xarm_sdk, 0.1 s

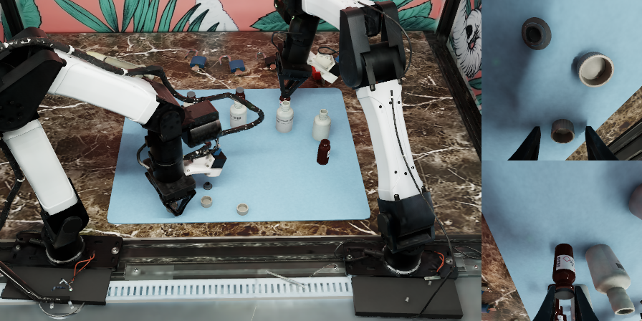R 413 -103 71, -6 17 -98, -99 -11 4, 19. L 114 123 23, -1 2 -100, -85 -53 0, 45. Camera -576 -33 862, 69 2 -72, 3 -100 0
right.set_servo_cartesian([413.3, -102.8, 71.5, 177.7, 10.1, -84.1])
right.set_gripper_position(174)
left.set_servo_cartesian([113.8, 123.3, 23.0, -179.8, 0.9, -58.0])
left.set_gripper_position(416)

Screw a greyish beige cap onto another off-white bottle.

right.set_servo_cartesian([415.6, -101.4, 75.5, 179.2, 10.2, -83.7])
right.set_gripper_position(0)
left.set_servo_cartesian([113.9, 123.2, 23.1, -179.8, 0.9, -58.0])
left.set_gripper_position(425)
